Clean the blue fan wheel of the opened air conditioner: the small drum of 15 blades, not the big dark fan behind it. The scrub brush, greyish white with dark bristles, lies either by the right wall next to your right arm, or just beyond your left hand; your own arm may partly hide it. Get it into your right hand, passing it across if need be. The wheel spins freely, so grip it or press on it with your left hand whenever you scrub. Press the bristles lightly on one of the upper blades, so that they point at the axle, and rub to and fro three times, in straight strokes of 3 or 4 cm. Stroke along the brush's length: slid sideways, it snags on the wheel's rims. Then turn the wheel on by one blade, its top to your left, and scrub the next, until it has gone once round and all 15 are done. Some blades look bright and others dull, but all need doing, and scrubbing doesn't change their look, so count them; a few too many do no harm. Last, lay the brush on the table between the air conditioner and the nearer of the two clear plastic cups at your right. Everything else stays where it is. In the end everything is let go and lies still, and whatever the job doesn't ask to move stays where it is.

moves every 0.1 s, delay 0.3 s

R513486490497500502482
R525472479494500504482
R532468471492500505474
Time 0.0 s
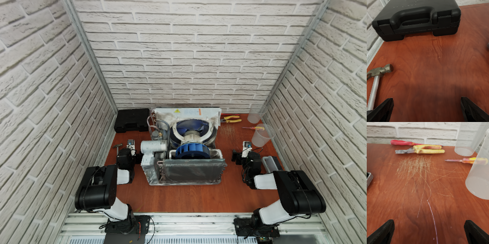C549 R592700368510541591599493492087 L425704370484549585598515510088

R528476467489498505483
R518497468483495505491
R514515465477494507490
R513521464476495509491
R508518471481495508495
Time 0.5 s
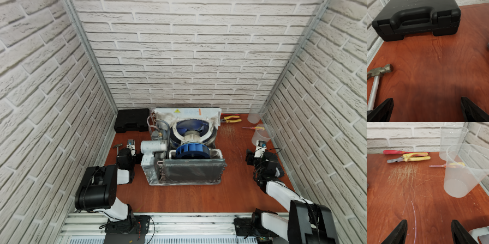C549 R606687358513545588599497486054 L425704370484549585598515510088

R509513471483495508490
R511506470485495508490
R516499471487495507495
R507496481492494505500
R502495486494493504493
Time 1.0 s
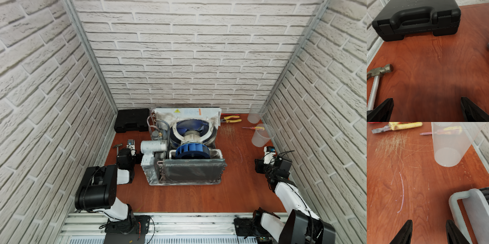C549 R613695346509565575599503485038 L425704370484549585598515510088

R502495488495493503493
R506491489497494503500
R509490491498495502500
R505491493499495502500
R502492495499495502500
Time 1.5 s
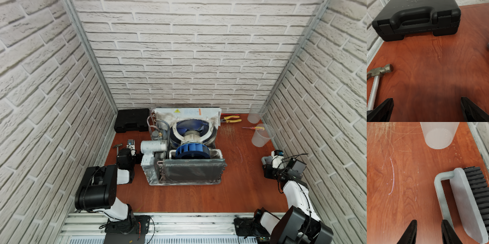C549 R620694337505574567599507485029 L425704370484549585598515510088

R502492496500495502500
R503491497500496502500
R503491498500496501500
R503491499501496501500
R501491500501496501500
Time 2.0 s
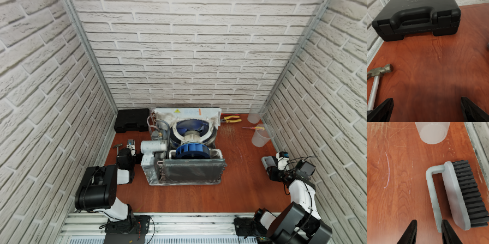C549 R623694334503576565599508485029 L425704370484549585598515510088

R499492502501497501500
R498492503502497501500
R498492504502497501500
R498492504502497501500
R498492504502497501500
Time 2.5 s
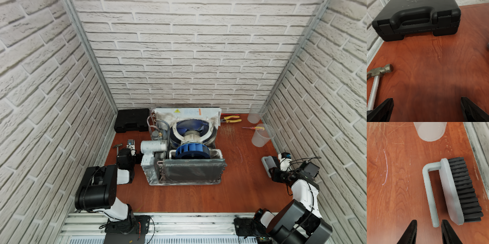C549 R624694333503577563599508486029 L425704370484549585598515510088

R499493504502498501500
R499496502
hold
hold
hold
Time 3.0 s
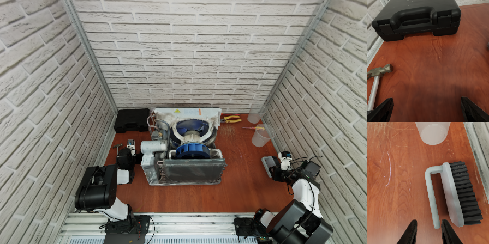C549 R624692334501576565599509489029 L425704370484549585598515510088

hold
hold
R505512507500497499500
R508524514500494499500
R509526516501494499500
R505523519502494498500
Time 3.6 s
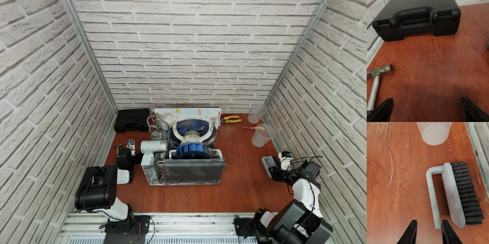C549 R624692334499576565599510489029 L425704370484549585598515510088

R501517520504494497500
R498517518503495497500
R495517516502495498500
R495513510502497498500
R495512507
